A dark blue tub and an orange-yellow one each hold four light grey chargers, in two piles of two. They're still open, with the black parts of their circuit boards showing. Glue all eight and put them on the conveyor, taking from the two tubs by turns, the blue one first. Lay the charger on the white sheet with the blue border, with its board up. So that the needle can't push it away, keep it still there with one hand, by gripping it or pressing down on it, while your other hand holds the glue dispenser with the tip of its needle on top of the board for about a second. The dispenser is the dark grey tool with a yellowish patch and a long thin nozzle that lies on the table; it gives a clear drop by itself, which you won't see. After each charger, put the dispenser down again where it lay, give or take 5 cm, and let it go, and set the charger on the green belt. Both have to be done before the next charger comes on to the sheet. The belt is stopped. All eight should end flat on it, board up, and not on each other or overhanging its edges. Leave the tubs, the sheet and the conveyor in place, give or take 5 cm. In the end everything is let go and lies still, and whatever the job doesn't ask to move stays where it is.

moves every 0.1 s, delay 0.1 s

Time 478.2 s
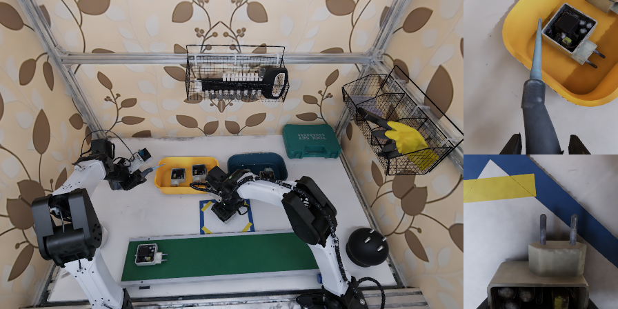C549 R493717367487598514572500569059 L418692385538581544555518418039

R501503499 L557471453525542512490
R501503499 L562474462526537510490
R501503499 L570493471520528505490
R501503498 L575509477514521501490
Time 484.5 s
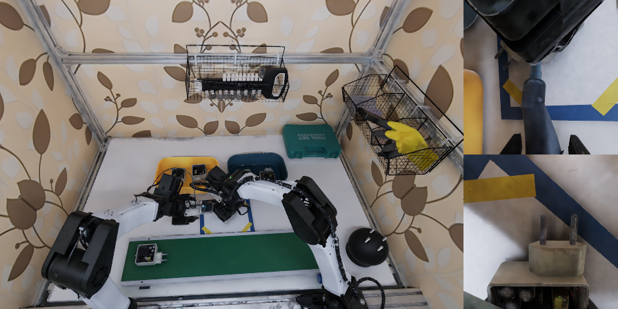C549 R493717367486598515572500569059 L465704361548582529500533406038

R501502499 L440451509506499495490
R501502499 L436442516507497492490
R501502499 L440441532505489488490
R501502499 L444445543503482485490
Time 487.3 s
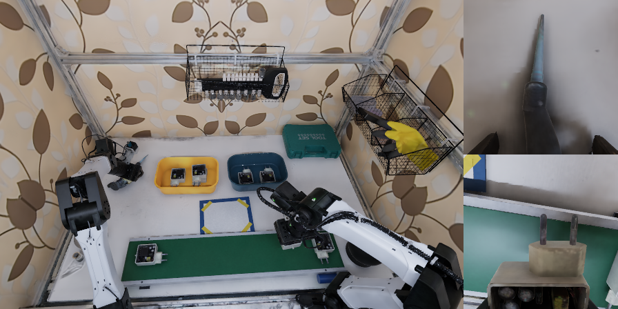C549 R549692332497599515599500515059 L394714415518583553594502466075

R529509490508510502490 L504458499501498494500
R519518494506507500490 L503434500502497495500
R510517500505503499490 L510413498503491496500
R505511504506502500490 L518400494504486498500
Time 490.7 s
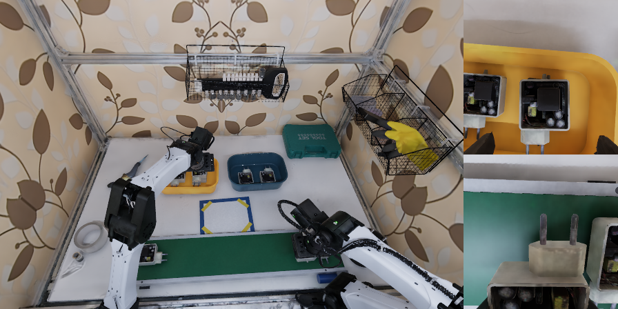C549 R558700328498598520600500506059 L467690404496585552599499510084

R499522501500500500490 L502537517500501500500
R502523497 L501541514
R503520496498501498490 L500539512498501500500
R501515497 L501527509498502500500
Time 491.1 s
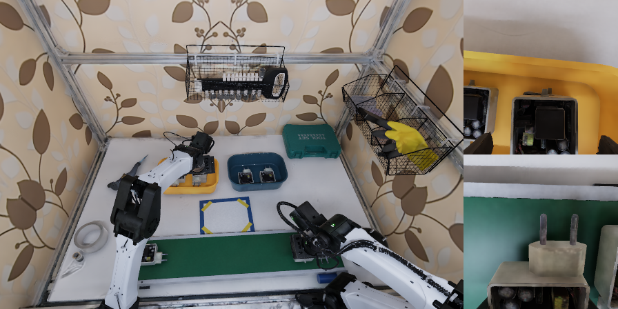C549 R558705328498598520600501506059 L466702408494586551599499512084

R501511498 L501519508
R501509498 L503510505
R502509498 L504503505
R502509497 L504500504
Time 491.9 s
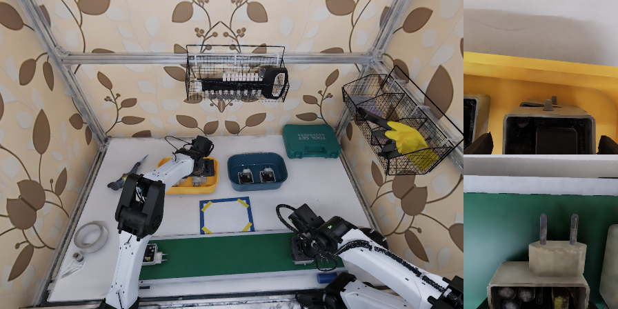C549 R558707327499598519600500505059 L466707409495586550599500511084

L503500502
L502499502
L501498502
L500498501
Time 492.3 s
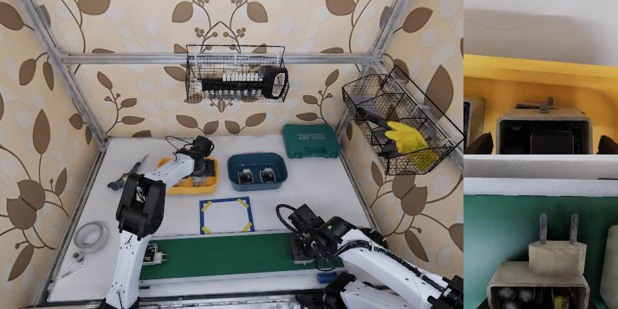C549 R558707328499598520600500505059 L466707410496586550600499510084

hold
hold
hold
R501502499498499499490 L500499500500499500483
R501503498 L500499500500499500483
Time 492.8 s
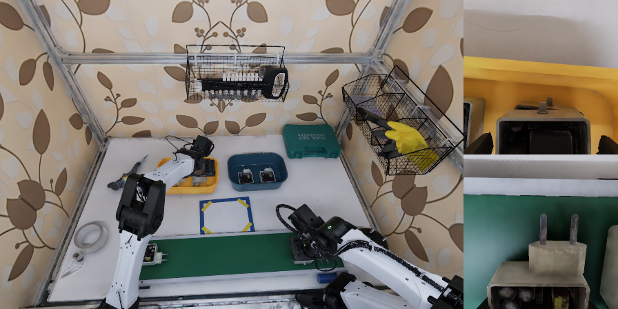C549 R558707328499598520600500505059 L466707410496586550600499510077

R501503498498499499515 L500500500500499500460
R501502499498500499515 L499501499500499501460
R501502499498500499514 L500502498499500500460
L500502498499500501460
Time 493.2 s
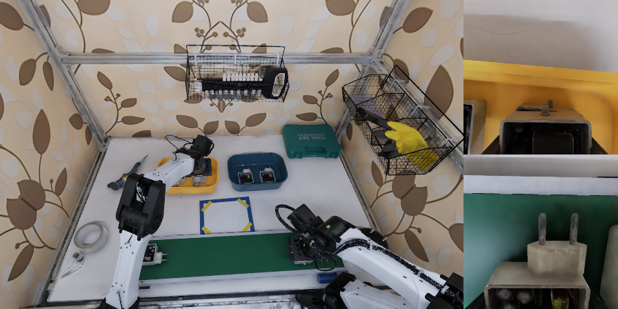C549 R559708327501598518600498505072 L466706410496586551600499510059

L500502498499500501460
L500502498
L499502498
L499502498
R501490497 L498491497
R502481495498499499500 L497480495498499501490
R500458499500498500500 L497455495498497501490
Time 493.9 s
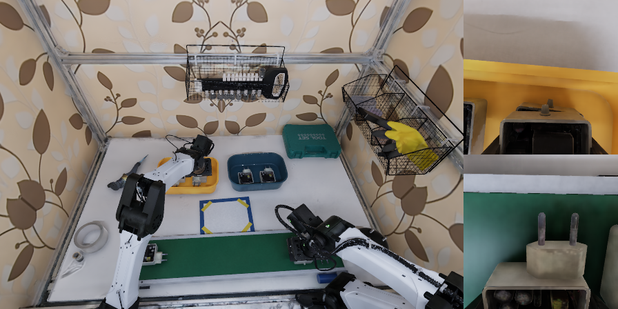C549 R559707327501598518600498505072 L466706409495587549600500510059

R498440502501497501500 L498430498501495500490
R492439516507487503506 L508429485504487499490
R489448526511476504506 L514442465504479499490
R489471534514468504511 L524468435500474501490
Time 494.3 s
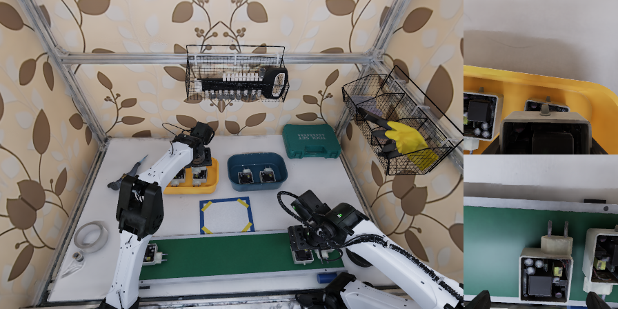C549 R555688333495596527599502514078 L467691408491587549598500519059

R488485542517464505509 L534476421501471501490
R487494544517466505511 L535477419504467499490
R486497544517468505507 L532476424508462497490
R487501534513474504506 L532487438510463495490
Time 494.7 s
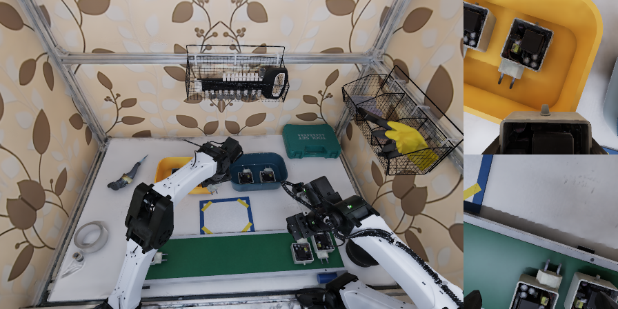C549 R553684345483592536591501540091 L486691383479589541591502541059

R489501526510480504500 L534500449511467494490
R490499516507486504500 L520522466509473498490
R491499510505491504500 L506545479505477502490
R492499505503495503500 L491549489501483505490
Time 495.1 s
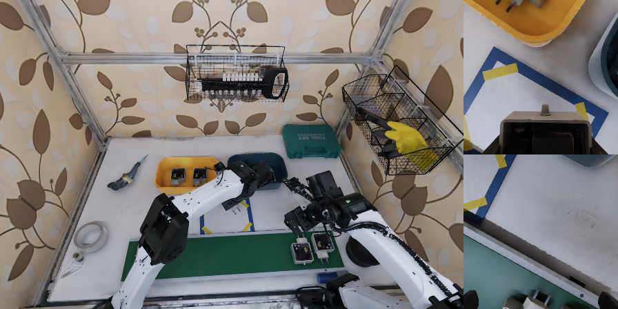C549 R551684351476589540585499553094 L500696368473588540579496561059

R494500503502497503500 L483542496500487506490
R495500502501498503500 L487518501502492504490
R495500502501498503500 L492500505505495502490
R496500501 L493493505505497502490
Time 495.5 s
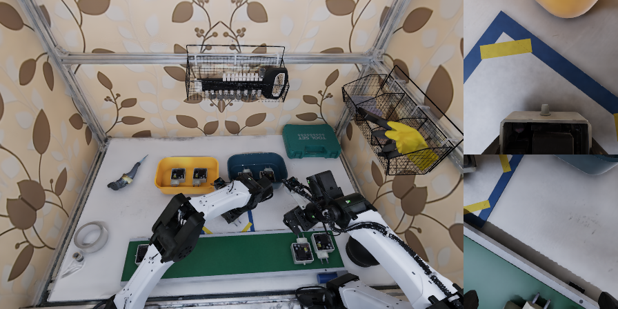C549 R550684351474588540583499555094 L497709366466588534573501569059

R498500501 L492493504504498502490
L492493503503499503490
L491493503503499503490
L492494502502499503490
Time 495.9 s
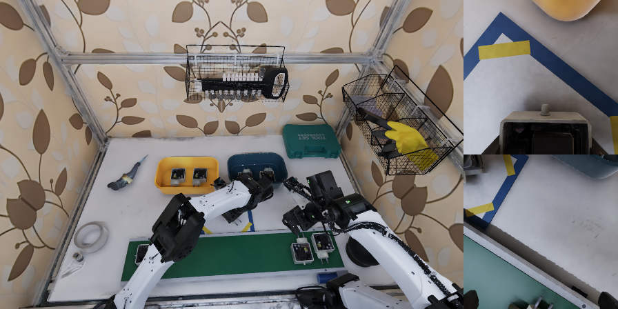C549 R549684351473587540583500556094 L497708367465587536572500569059

L493494501
L495494500
L497495499
L498496499
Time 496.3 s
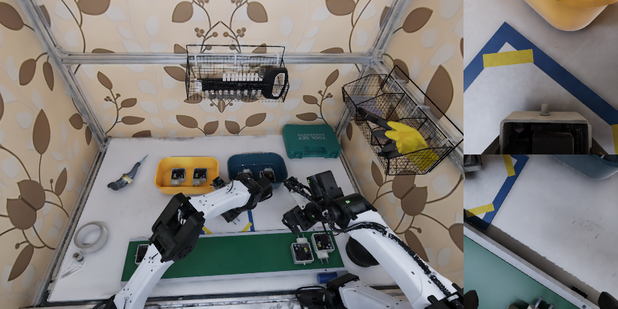C549 R549684351473587540583500556094 L495708367463585537571501570059

L499496499
L500496499
L501496499
L501496500
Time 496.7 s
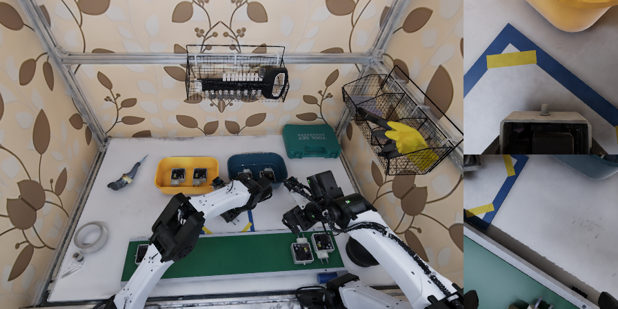C549 R549684351473587540583500556094 L495708367462585536571502570059

L501496500
L501496500
L501497500
hold
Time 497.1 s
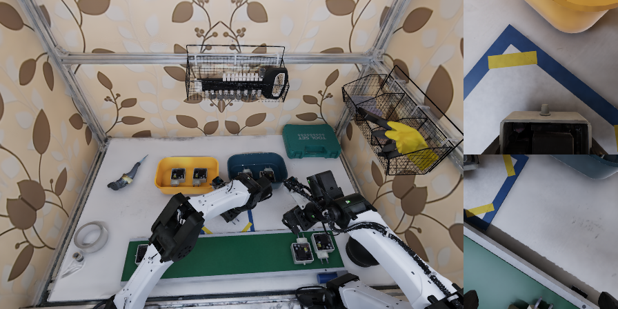C549 R549684351473587540583500556094 L495707367463585537571501570059

hold
L501502500
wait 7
L499509499499500501490
L498516498498500502490
L497521497497500504490
L496527496496500505490
L496529496495500505490
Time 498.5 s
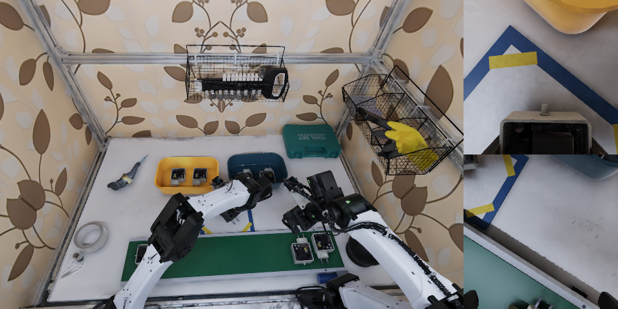C549 R549684351473587540583500556094 L495708367463585536571502570059

L496529496495500505490
L497520497497500503490
L499511499
L500509499499500501534
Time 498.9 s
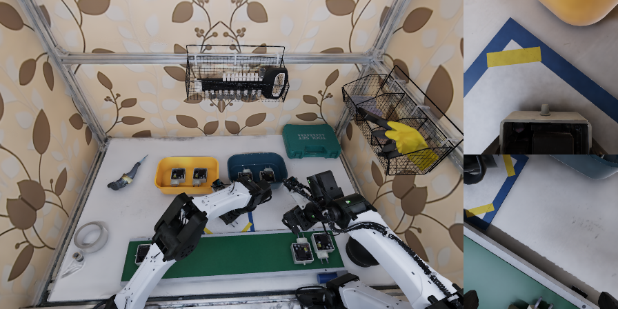C549 R549684351473587540583500556094 L494711366460585534571505570059

L500509499499500501534
L500509499499500501529
L499509499
L501497500500500499500
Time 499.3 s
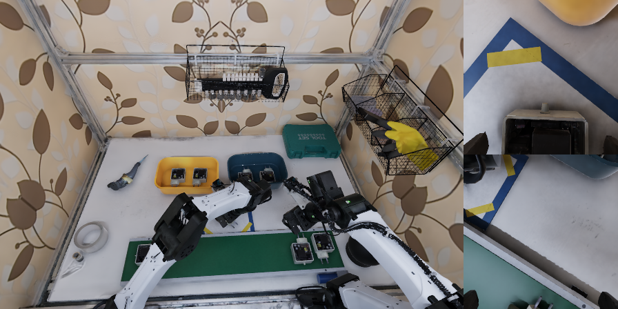C549 R549684351473587540583500556094 L494711366460585534571505570092

L502485502502501497500
L506457505505505493500
L509429508508509489500
L499415519508521489500
L486416528508531492500
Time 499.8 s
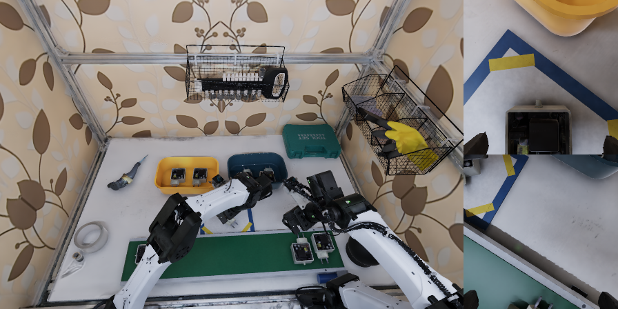C549 R549684351473587540583500556094 L496697368469585542576495565092

L457447535505534498500
L438478539503535502500
L430499540501535503496
L434502543503536502500
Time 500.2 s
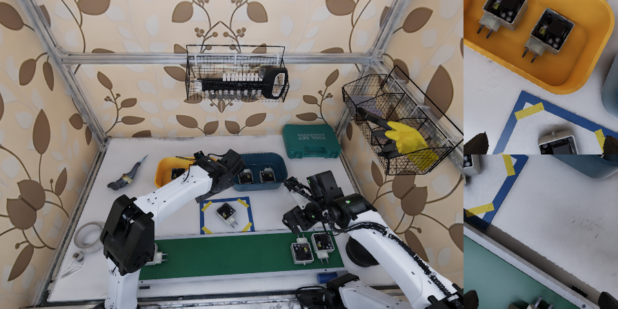C549 R549684351473587540583500556094 L471684377479585549590496544091

L441496547506537499494
L444491548508539498500
R489500507502502501500 L444489548509539497500
R478500515503503501500 L442490546509539497500
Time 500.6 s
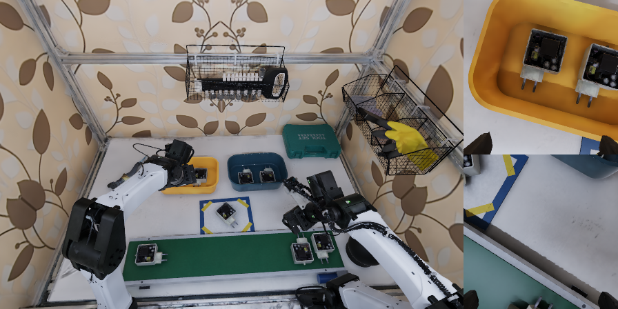C549 R549684352473587541583500555094 L439686389493585552598497518085

R453504520503500502500 L442491544508539497495
R433507523503496502500 L443494543508539498495
R420504527504494503500 L444495548509540498495
R416499532506495505500 L445499545508540498500
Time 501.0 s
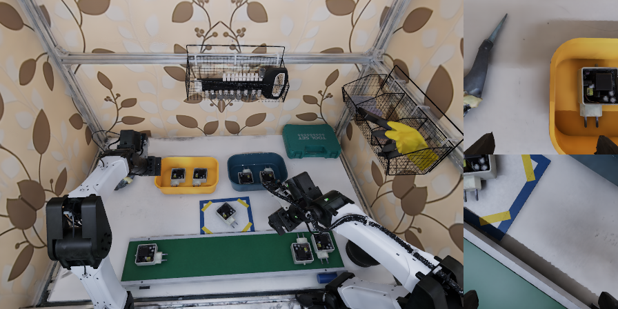C549 R532690352472590534578500562094 L414685399504583555600497496080

R412497537508496506500 L442500552512536500500
R410498537508495507500 L439500559517531502500
R420506533507496506496 L464525539513524500500
R432514530506497506500 L489548516507519498500
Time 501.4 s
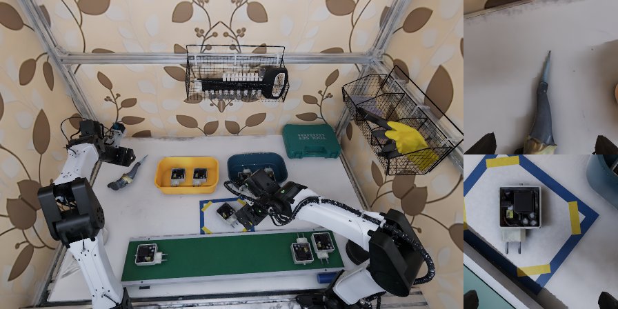C549 R504695360467588534572500569092 L387689413514579560596503474079

R458521521504499503500 L513555496500515496500
R475523515502500501500 L525547495500512495500
R486512510 L520526503503509495500
R488503508502501502500 L516510508506507496500
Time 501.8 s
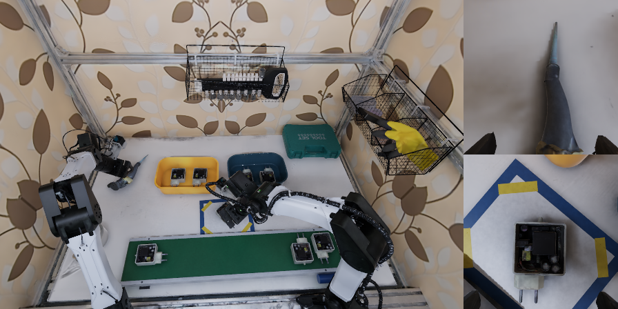C549 R498702363467588534572500570091 L389703408520582553594498467079

R489499506503501503500 L512500513508506497500
R490499506502500502500 L511500512507506497500
R491499505 L511500510506506496500
R491500504 L511500509505505496500
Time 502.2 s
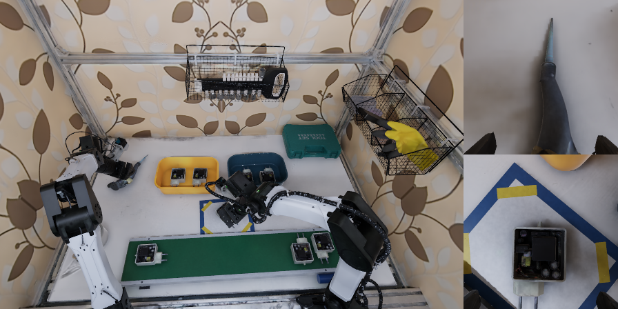C549 R497702364467588534572500569091 L390703410521580555594499466079

R492499504 L510501508504505496500
R493497503 L508503505503503497500
R495497502 L505504503
R498498501 L502502501
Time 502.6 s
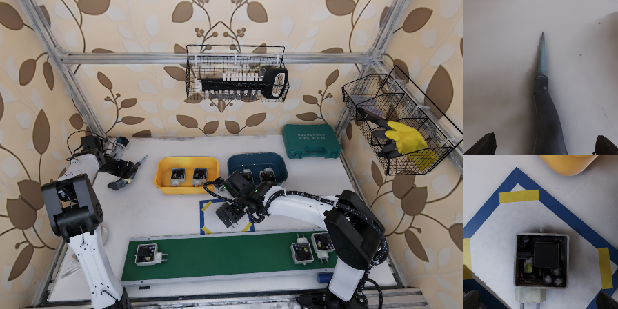C549 R496702364466587535572500570091 L392703412525578557593498462079

hold
hold
L499502498
L499502498
L499501498
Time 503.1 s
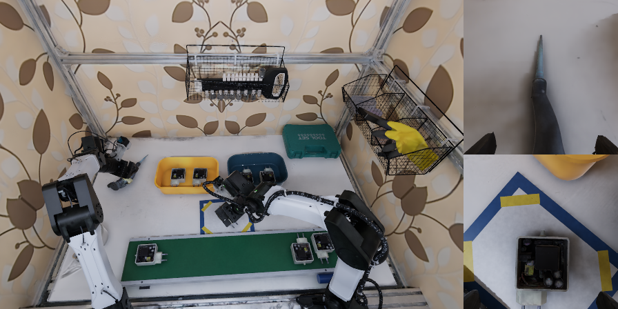C549 R495701365465587536572500570091 L392703412526578558592498462079

hold
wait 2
R497506505501501502494 L500507505501498501500
R494511511503502503494 L500514510503497502500
R493522513502502503495 L502525510501497501492
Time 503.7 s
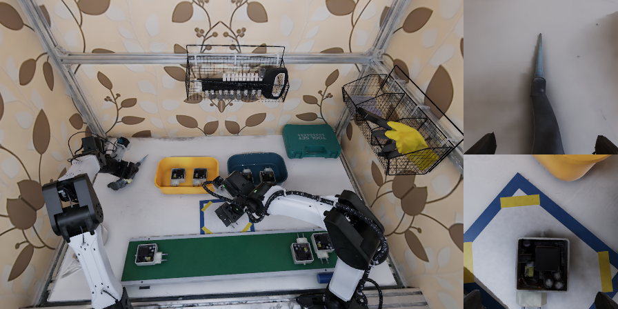C549 R494702366465586536572500569085 L392704412525577559593498462079

R494531512 L504533508499497501492
R497535508500501500500 L502529505498498501493
R498534505499501499500 L500522503
R500525503499501499500 L498509504
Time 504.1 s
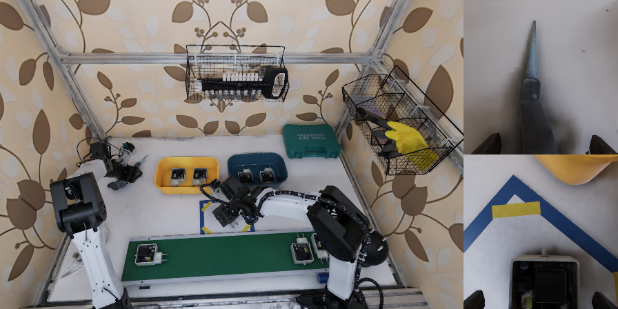C549 R491712368465586536572500569084 L395714413526578556593496463069

R501518502 L497502504501498502500
R502510501 L497501503
R503507501 L497501502
R504506499 L497502501
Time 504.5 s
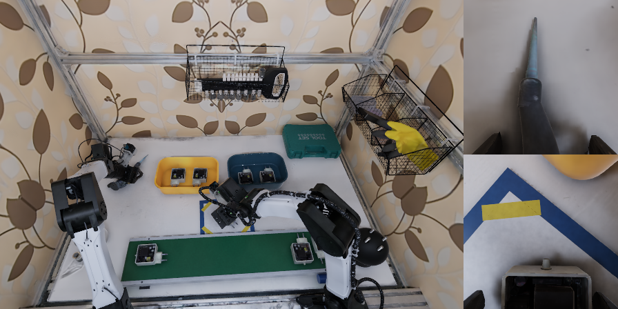C549 R490715369464586537572501569084 L394715414525578558593497463069

R505506498 L498502501
R505507498 L498501501
R506507498
R505506498
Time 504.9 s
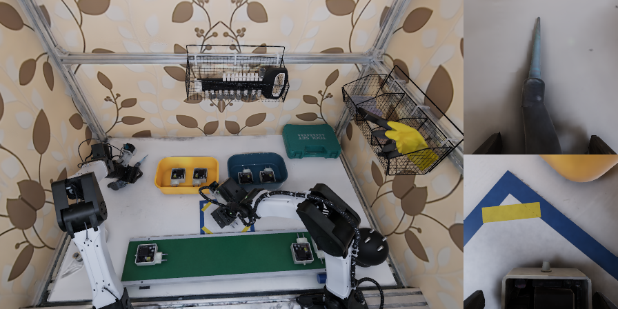C549 R491715369465586537573500569084 L394715414524578558593498464069

R504504499
R502501500
hold
hold
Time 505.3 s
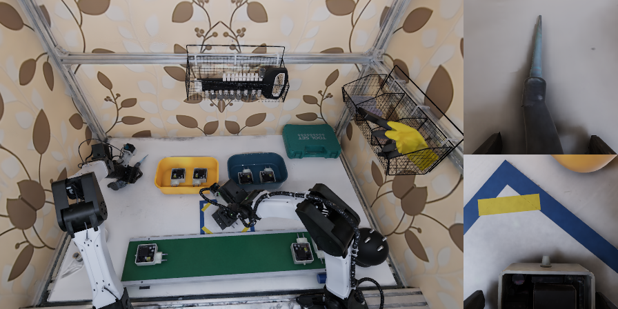C549 R491717368465587536573500569084 L394715414524578557593498464069

R501500501500500499482 L500500501500500500460
R501500501500500499482 L500500501500500500460
R501500500499500499460 L500500500500500500460
R500500500499500500460 L499500498499500501464
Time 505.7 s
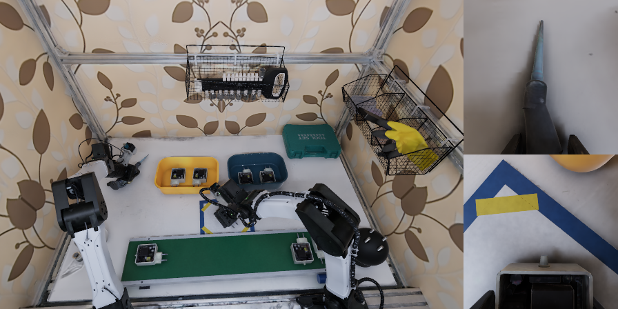C549 R492717369466587537573499568059 L394714415524577558593498464037

R499500499499499500460 L498500498499500501464
R499500499499499500460 L498500498499500501464
R500503498499499499460 L499491496
R500506498498499499490 L500481494497500500490
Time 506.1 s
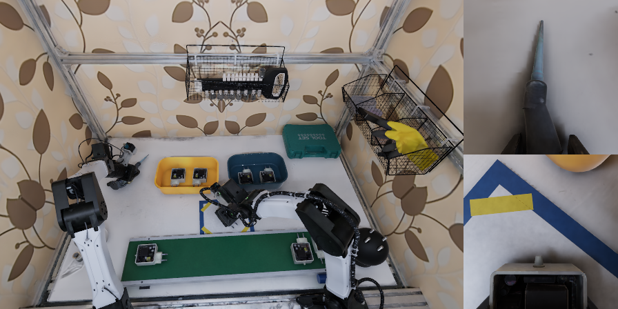C549 R492717369466587537573499568059 L394714415524577558593498464037

R500504498 L500455495498501501490
R500503499 L500428495499502501490
R500503498 L512410486504514505466
R500503498 L522395478512525509466
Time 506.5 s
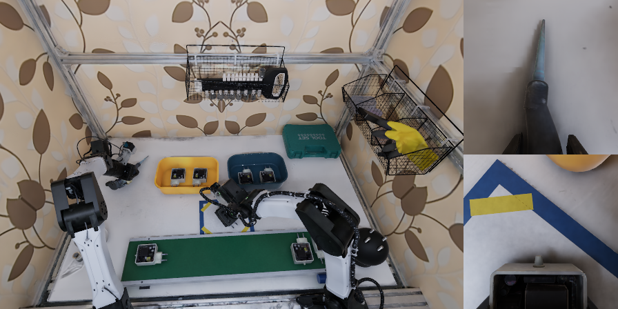C549 R492717369467587537573499568059 L395709412526582552593494463036

R500503498 L539406458515538512466
R500503498 L552423444517546512490
R500503498 L562449432515551512490
R500503498 L564467429513553512490
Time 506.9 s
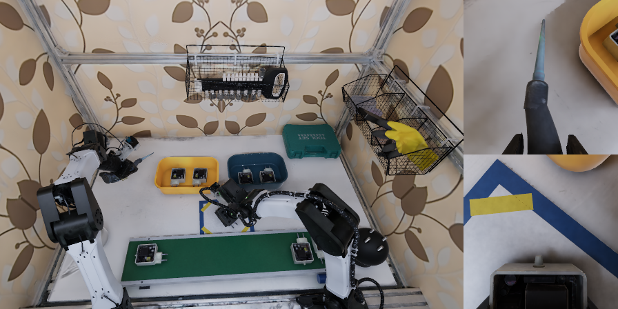C549 R492717369467587537573499568059 L407691397534582547574508433036

R500503499 L561471435515552512490
R500503498 L558468440518551511490
R500502499 L562470452520544509490
R500503498 L567475461521537506490
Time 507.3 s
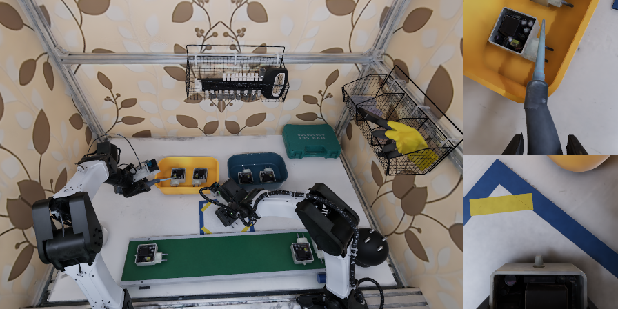C549 R492717369467587536573500568059 L425690377543584532533518407036

R500503498 L576493468515527502490
R500503498 L579508474511520500490
R500502498 L573509483508512499490
R500502498 L566505491508507498490
